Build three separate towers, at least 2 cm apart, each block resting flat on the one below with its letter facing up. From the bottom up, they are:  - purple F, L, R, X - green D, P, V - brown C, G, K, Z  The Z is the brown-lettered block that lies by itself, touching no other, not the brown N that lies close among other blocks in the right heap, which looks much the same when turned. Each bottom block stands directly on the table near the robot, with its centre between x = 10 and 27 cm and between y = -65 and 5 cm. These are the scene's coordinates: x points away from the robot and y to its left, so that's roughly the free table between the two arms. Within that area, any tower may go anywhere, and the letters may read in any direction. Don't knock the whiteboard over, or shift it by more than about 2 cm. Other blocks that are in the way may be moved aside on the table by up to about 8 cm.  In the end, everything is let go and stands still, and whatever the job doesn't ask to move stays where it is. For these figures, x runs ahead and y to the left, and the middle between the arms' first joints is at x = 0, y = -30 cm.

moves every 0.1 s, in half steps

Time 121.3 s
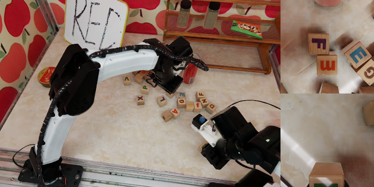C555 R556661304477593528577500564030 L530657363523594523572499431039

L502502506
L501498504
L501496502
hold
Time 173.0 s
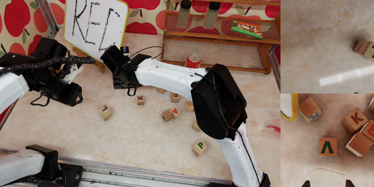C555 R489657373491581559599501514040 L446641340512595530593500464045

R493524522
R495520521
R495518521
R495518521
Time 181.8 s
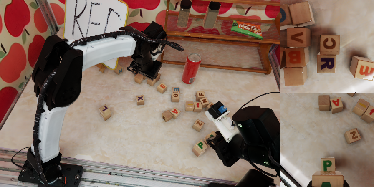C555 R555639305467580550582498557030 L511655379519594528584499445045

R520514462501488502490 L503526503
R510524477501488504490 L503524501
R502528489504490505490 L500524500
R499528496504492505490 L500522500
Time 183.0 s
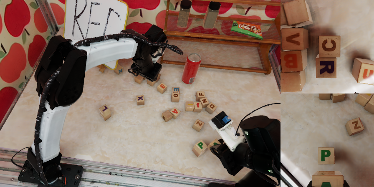C555 R558645302466580549581499559030 L511659379519594528583500444045

R494504507
R493504505
R493502503
R493498503
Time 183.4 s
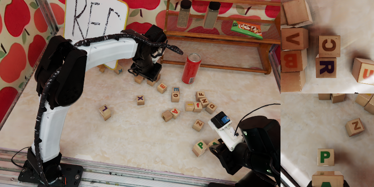C555 R558646303465579550581499559030 L511659379519594528583500444045

R494496502
R496498501
hold
hold
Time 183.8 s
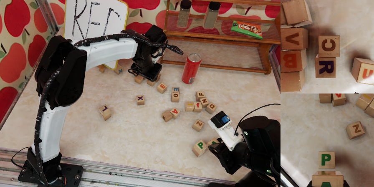C555 R557645303464578551581499559030 L511659379519594528583500444045

hold
hold
L504512511500498500493
L510524522501496497493
L509532524500496500500
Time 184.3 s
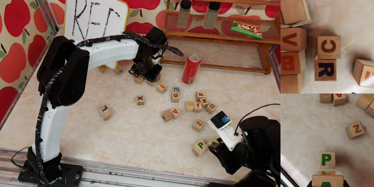C555 R557645303464578550580499559030 L512662379518595527583500444039

L510530522
L510508520
L512490519504498494500
L509484518506498493500
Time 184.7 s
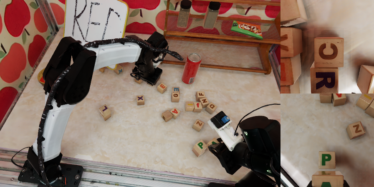C555 R557645303464578550580499559030 L512666380517595526583501444039

L508484516505498496500
R483506522503502503490 L508484514505498496500
R465514543507502508490 L505486513
R464528546504502505490 L504488511
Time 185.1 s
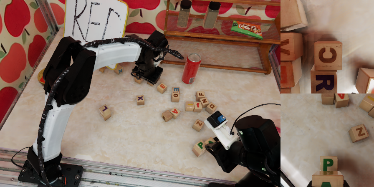C555 R555648305463578550580499560030 L513665381518595527583500444039

R469534542503504503490 L501492508
R482526526503504501490 L505508513
R492520514500504500490 L510526520503498497500
R500506511 L509538518
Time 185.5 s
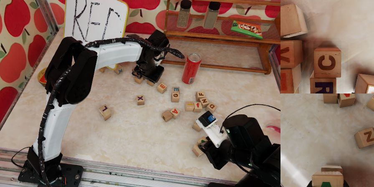C555 R552654307462579548579500561030 L514666383519594529583500444039

R501502508 L502544512498498501500
R503500507 L500534504
R503500507 L497524499
R503502507 L498508501
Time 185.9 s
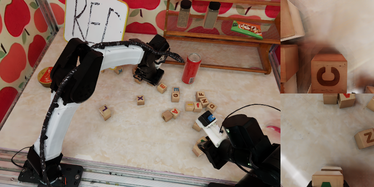C555 R552654308462579548579500561030 L514671383517594528583501444039

R502502506
R504506505
R503510503
R503508501502502499517 L500500500499500498479
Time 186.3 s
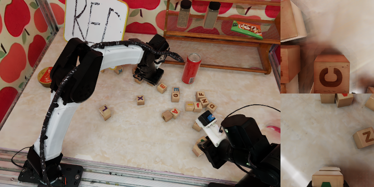C555 R552655308464580549580500560031 L514671384517594528583501445034

R501504502502500499517 L501500497499500498479
R499498503503500501513 L501500497499500498488
L501500497500500500489
L499500498500500500489
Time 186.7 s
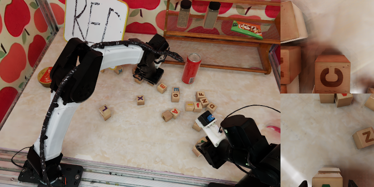C555 R552655309464579549580500559045 L514671384518594528584501445030

L499500498
R502486499 L502470499503502497490
R501474497 L503442503506502493490
R501470497 L506430504506500493490
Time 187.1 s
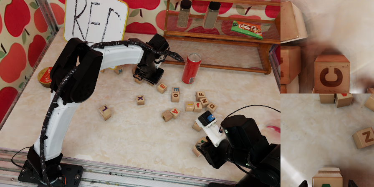C555 R552654308464579549580500559045 L514671384518594528584501445030

R496444500503496501500 L502412499505502496490
R491428499503490501500 L499400496
R477420530504484499500 L491384488504506499490
R465424560503478497500 L487374482504510499490
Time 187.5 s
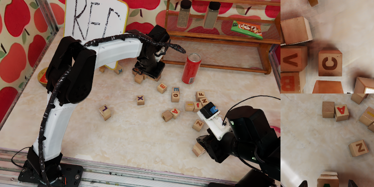C555 R551644312462578551579498561045 L515660384519594530583500445030

R464452580500480494500 L477384472502514499490
R461466588501480497500 L464400460502516499490
R461470588504480499500 L454416453501516502490
R465470567507482502500 L461442459501512502490
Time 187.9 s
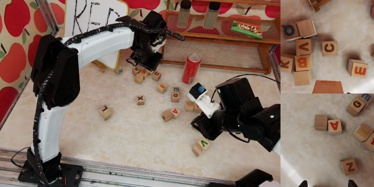C555 R547643324465583544576497565045 L511646381523592531581500441030

R466476568504482500500 L454456451500514504490
R467482570500484500500 L446466441498514505490
R468488580495486498500 L437466436498514505490
R467494581494486496500 L435458435501514502490
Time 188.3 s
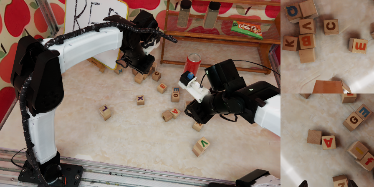C555 R543644336467586540573497568045 L503642373522593528578500438030

R468496579494484496500 L437458434503516501490
R467496577492484497500 L437464434501516502490
R468498579492484497500 L438470432501518502490
R468500579490484497500 L435478430499518503490
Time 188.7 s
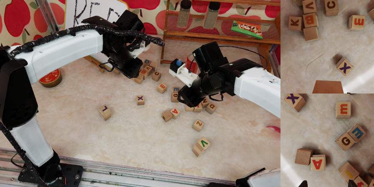C555 R539645349468588535569496572045 L494637364524593528575501434030

R470502573490484497500 L434482427499518503490
R471508569488484496500 L434484427499516503490
R472510566485484495500 L434488427499518503490
R471512564483484494500 L434492427497518503490
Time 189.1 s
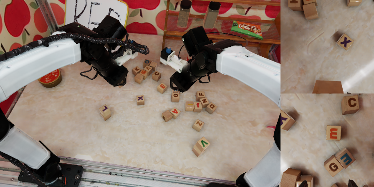C555 R533646363469590531565496576045 L483635354525593526571501430029

R473516564483484494500 L434496429497518503490
R473522559483484494500 L436500428499518503490
R476524556483486494500 L438504427499516503490
R474530557483486496500 L443508434498516501490
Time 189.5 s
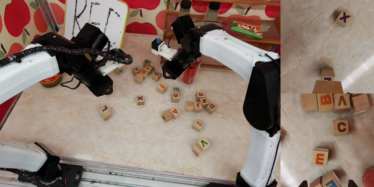C555 R528648377471592527560496580045 L473635345526593525568502426029

R476532550486488497500 L452510446500514500490
R480532542487488499500 L460514455500512500490
R489526517487492499500 L476512466500512500490
R490526508489492500500 L487516477500510500490
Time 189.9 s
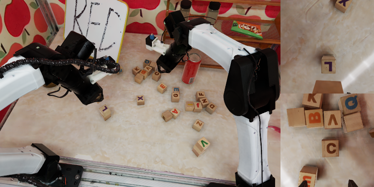C555 R524652386472593524558496582045 L467637340527593526565502424029

R491528504489494500500 L497522486500508500490
R488530509492494501500 L498526490500506500490
R486532508492494501500 L500520496502506499490
R489526500492494501500 L502508499503506497490
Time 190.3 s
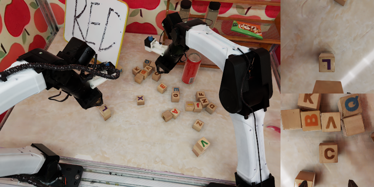C555 R523656388472593523557497582045 L466641338526594524565501424029

R491518499492494501500 L502508499503506497490
R493514498493494503500 L503510497500504500490
R492516497493494503500 L502516493
R493520492492496501500 L502518493496504501490
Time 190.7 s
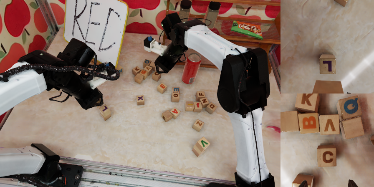C555 R523656389472593523557497582045 L466642339526594524565501424029

R491522493492496501500 L501522491494504502490
R493520494492496501500 L502518493494504502490
R493520494492496501500 L502512493
R493516494493496503500 L502506493
